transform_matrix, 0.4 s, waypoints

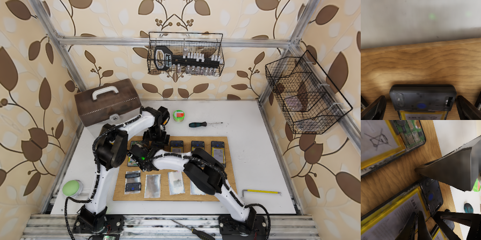R 330 88 36, 70 -5 -71, 65 -39 66, 2. L 375 89 28, -6 1 -100, -9 -100 0, 90. Camera -123 -33 894, 61 0 -79, 0 -100 1
right matrix: 0.310 0.645 0.698 0.330 0.919 -0.392 -0.046 0.088 0.244 0.656 -0.714 0.036; gripper: 0.002
left matrix: 0.994 -0.094 -0.060 0.375 -0.094 -0.996 0.010 0.089 -0.061 -0.004 -0.998 0.028; gripper: 0.090

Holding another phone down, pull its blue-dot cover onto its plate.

right matrix: 0.314 0.703 0.639 0.318 0.933 -0.354 -0.069 0.080 0.177 0.617 -0.766 0.009
left matrix: 0.994 -0.094 -0.055 0.382 -0.094 -0.996 0.006 0.086 -0.056 -0.001 -0.998 0.032
